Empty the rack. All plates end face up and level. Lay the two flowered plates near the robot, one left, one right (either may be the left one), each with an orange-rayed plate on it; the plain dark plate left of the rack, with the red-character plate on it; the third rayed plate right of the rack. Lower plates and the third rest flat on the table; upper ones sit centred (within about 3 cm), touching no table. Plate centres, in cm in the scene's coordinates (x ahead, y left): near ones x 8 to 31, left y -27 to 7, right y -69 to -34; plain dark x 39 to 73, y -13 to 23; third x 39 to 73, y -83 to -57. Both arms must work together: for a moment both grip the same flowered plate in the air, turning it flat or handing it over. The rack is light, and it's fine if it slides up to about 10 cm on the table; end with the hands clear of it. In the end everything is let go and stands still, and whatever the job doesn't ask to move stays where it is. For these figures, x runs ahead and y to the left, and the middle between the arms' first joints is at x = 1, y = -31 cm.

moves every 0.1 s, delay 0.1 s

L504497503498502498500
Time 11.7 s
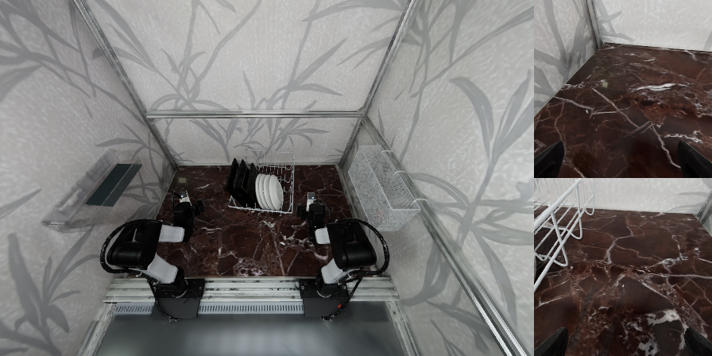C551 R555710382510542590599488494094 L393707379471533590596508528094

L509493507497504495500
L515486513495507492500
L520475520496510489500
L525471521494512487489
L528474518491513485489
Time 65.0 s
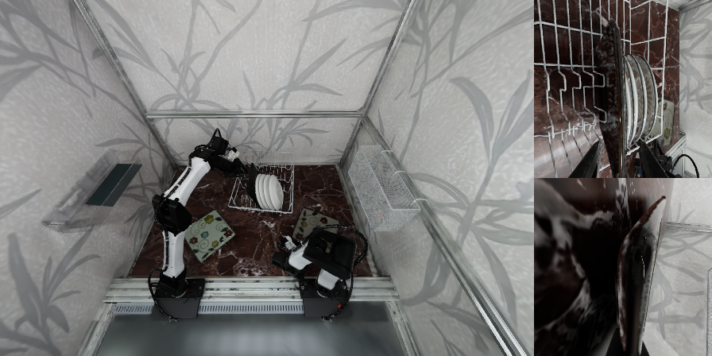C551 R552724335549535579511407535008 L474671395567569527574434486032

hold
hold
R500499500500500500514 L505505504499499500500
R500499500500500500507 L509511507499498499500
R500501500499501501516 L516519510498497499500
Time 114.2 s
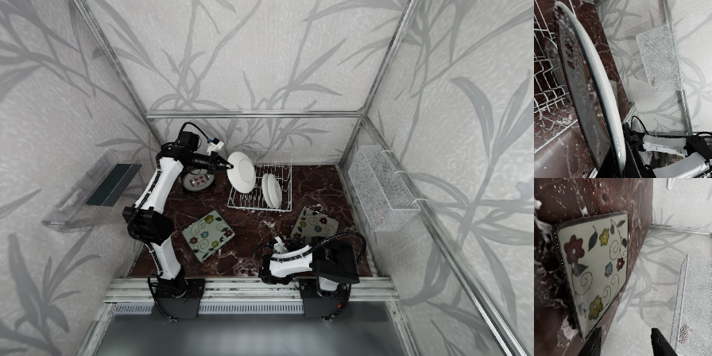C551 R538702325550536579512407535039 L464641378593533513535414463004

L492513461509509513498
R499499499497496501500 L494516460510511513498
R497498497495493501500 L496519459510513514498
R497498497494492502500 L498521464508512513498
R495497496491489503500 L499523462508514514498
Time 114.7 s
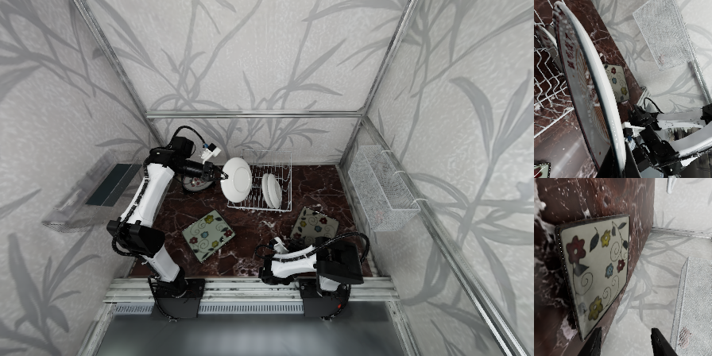C551 R537701325546538580511408537039 L461640362591540508538425446004

R494497495488486503500 L499525460510515515498
R495498495489488502500 L498524469507512513498
R492497495488486502500 L497526467508514514498
R489498496486484502500 L496529467510516515498
R484494496484481505500 L496536465511518517498
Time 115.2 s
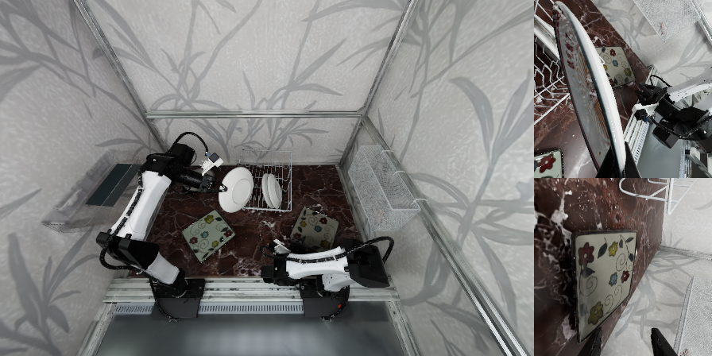C551 R535698323532549581510413548040 L462642348588548500534438429004

R481491497483479506500 L495538464512519517498
R477489498483478506500 L494539469514519517498
R473487500483477506500 L492540474515519517498
R468484501484475508500 L492542480516519516498
R466483502484474509500 L492543485517519516498
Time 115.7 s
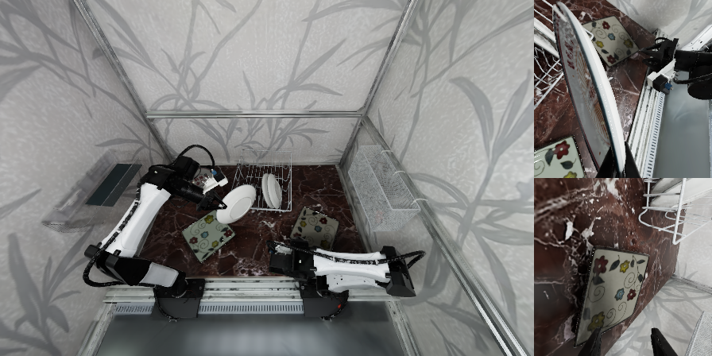C551 R530694322510565575503424565040 L461651334580560491523457413004

R463481503485473510500 L492544490519519514498
R460479504486472512500 L493543494520519513498
R458478505487471514500 L493542498521519512498
R457476505488470516500 L494541500522519511498
R456474506489469518500 L495541503523519509498
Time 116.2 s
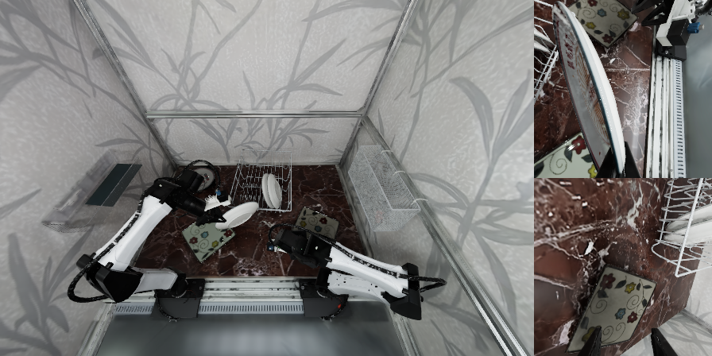C551 R524690323491580560491439579040 L460664327571569489506479402004

R455471506491468519500 L495541504524519508498
R455470507492468520500 L496539506524519506498
R455470507493467521500 L498538507525518505498
R456471508494468521500 L499536509525518504498
R457470508495468522500 L500535509525518503498
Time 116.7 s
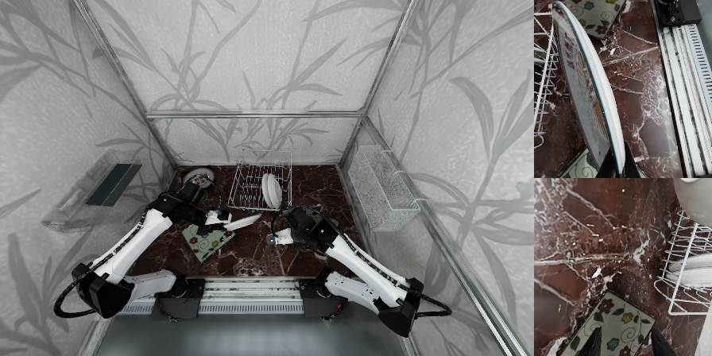C551 R516684325467586539477453585040 L459676325568573493484505401004

R458470509496468523500 L501534511525518501498
R460469509497469524500 L502533511525517501498
R468474504499476520500 L502524511519512501498
R470479501499477518500 L502518512516510501498
R472481501499480517500 L503514512514509501498
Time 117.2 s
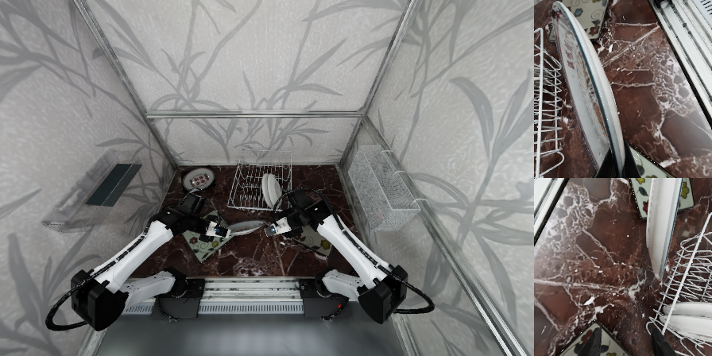C551 R507680328446583517461458582040 L459686325570572498467529410004

R472482504499481517500 L502516510512508501498
R478483504500486514500 L501515507508506502498
R480484502502489513500 L501511506505504502498
R482485502502491512500 L501508505503502502498
R481488503502492512500 L501508505
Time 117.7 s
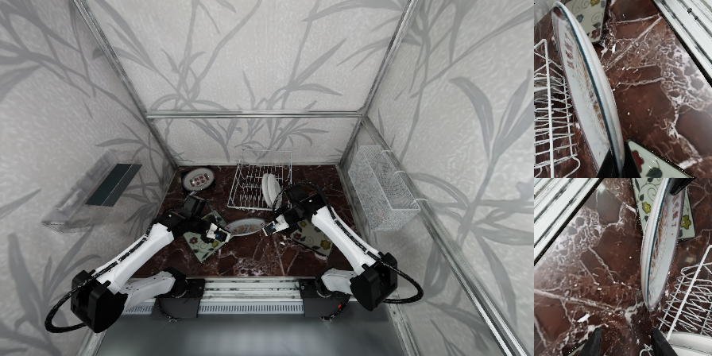C551 R503680327438579503453460578040 L459688327571571501461540417004

R481490505502492511500 L500509504
R480490506502493511500 L500510504
R482488506503494511500 L499509503
R484486506504495511500 L499508503
R486484506504496510500 L499506502
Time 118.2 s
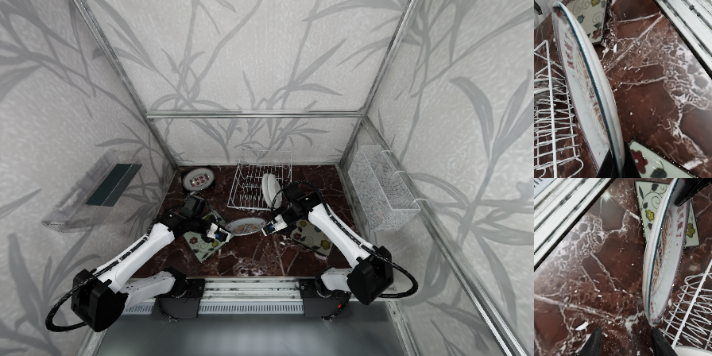C551 R500681327437577498450461578040 L460689327571571501460541418004

R487484505504496510500 L499504502
R488485505504497509500 L498502501
R488485505504497509500 L498502501
R489486505504497508500
R492489504503498506500
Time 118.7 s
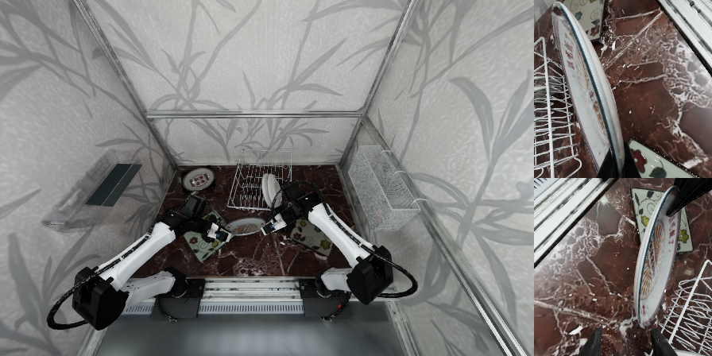C551 R499679328433575498450458576040 L460690328570572501460540418004

R496494502502499504500
R498498500
hold
R501502499
R502502499
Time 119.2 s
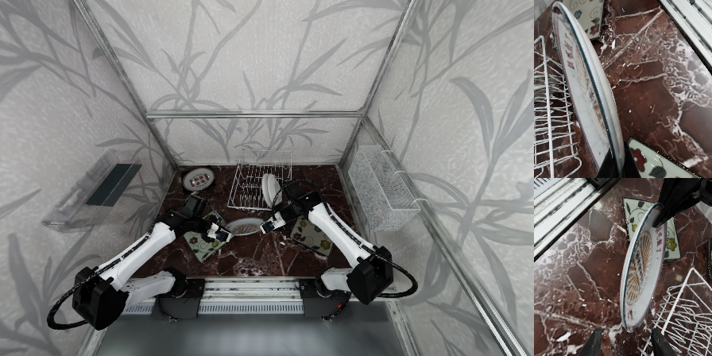C551 R496677329430571499451453574040 L459690328569572502460540418004

R502502499
R502502498
R502502498
R502502498
R502502499
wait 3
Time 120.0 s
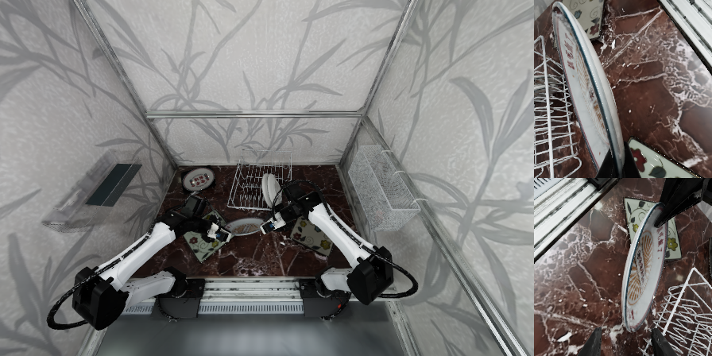C551 R497677328430571499451453574040 L459690328569572502460540418004

R496505499498498497500
R491510500496497495500
R488516500496497495500
R486517502497499496500
R488514503
R490514504
R492514505
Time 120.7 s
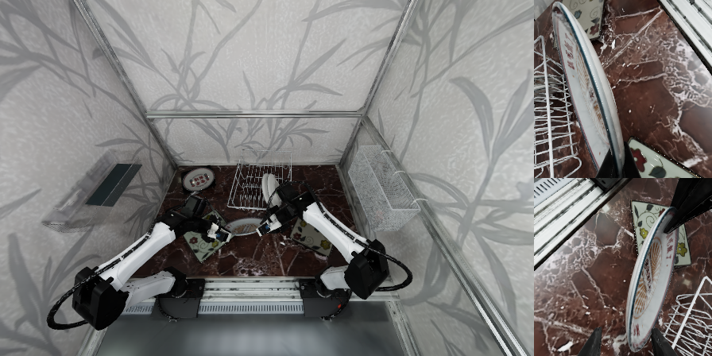C551 R493681326431572493448457574040 L459690328569572502460540418004

R492514506
R492513506
R492514505
R492514505
R494512505
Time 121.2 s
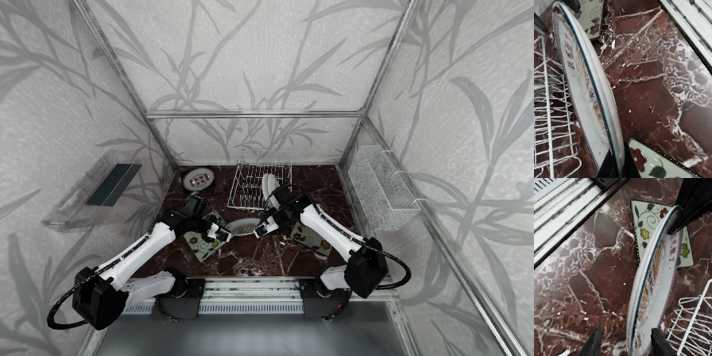C551 R490684326431572494448457574040 L459690328569572502460540418004

R496509506
R497508506
R498507505
R498507504
R499507504
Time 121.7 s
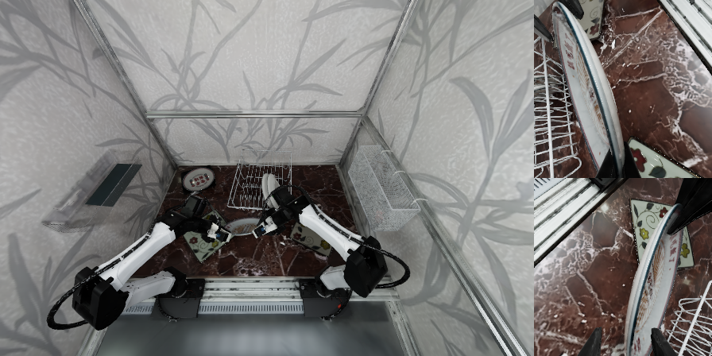C551 R489685327431572494448457574040 L459690328569572502460540418004

R499506503
R500504503500500499460
R499501501501500500460
R500500501500500500482
hold
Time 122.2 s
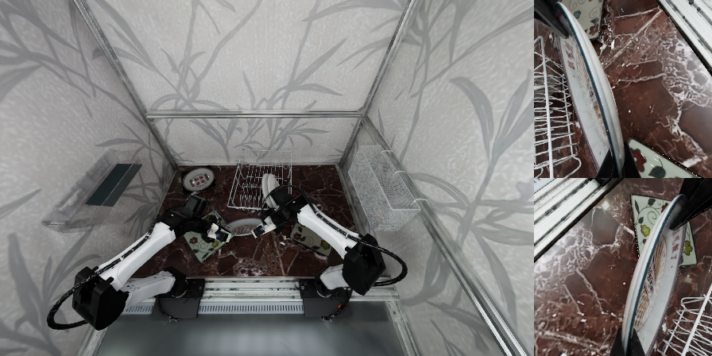C551 R489687327433574494448458574004 L459690328569572501460540418004

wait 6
L500500500499500500515
R499499500 L500501500499500501515
R499498500500500501497 L500501500499500501524
R496492500502498505497 L499503499499500502514
R494488500503498507497 L493497499499499502507
